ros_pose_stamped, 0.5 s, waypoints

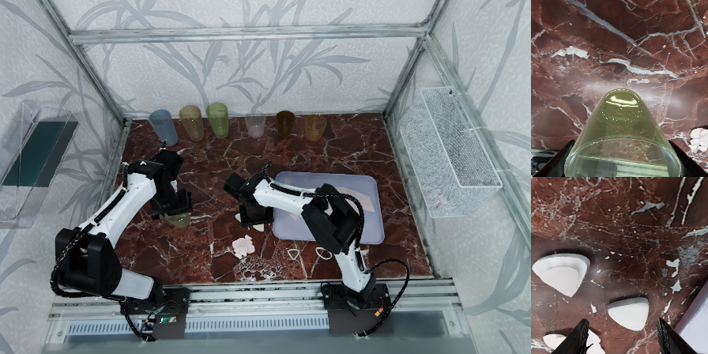R 242 -5 34, 0 1 -100, 15 -99 -1, 58. L 241 243 122, -1 0 -100, 22 -98 0, 72. Camera -132 -36 963, 51 0 -86, -2 -100 -1
right_pose: {position: {x: 0.2423, y: -0.0047, z: 0.0337}, orientation: {x: -0.997, y: -0.078, z: -0.003, w: 0.007}}
right_gripper: {position: 0.0584}
left_pose: {position: {x: 0.2405, y: 0.2431, z: 0.1221}, orientation: {x: 0.994, y: 0.108, z: -0.005, w: 0.000}}
left_gripper: {position: 0.0723}

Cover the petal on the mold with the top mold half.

right_pose: {position: {x: 0.2424, y: -0.0088, z: 0.0145}, orientation: {x: -0.997, y: -0.077, z: 0.008, w: -0.006}}
right_gripper: {position: 0.0594}
left_pose: {position: {x: 0.2404, y: 0.2431, z: 0.1223}, orientation: {x: 0.994, y: 0.108, z: -0.005, w: 0.000}}
left_gripper: {position: 0.0519}
